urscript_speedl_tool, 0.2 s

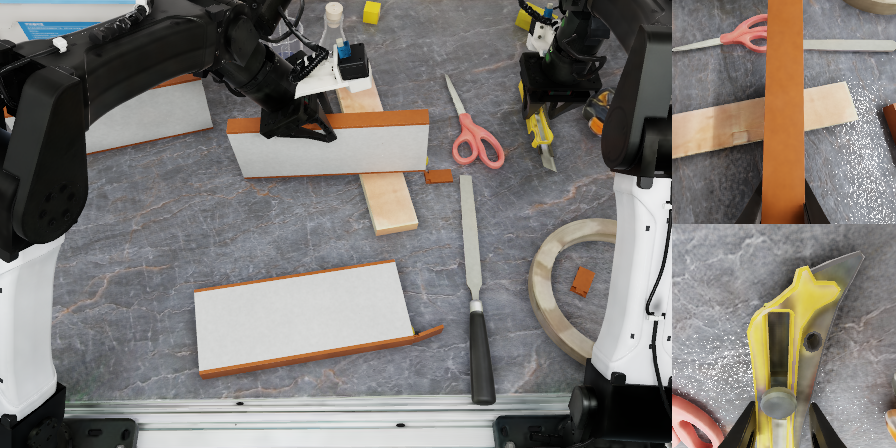R 320 697 603, -3 100 2, 100 3 4, 36. L -1 618 502, 63 78 1, -1 2 -100, 22. Camera 727, 2 87 50, 100 -2 0

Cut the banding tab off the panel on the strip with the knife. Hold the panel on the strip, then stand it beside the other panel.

speedl(in_tool([-0.004, 0.000, 0.014, -0.02, -0.01, -0.02]), a=5) # right
rq_move(113) # right
speedl(in_tool([0.000, 0.000, 0.000, 0.00, 0.00, 0.00]), a=5) # left
rq_move(255) # left
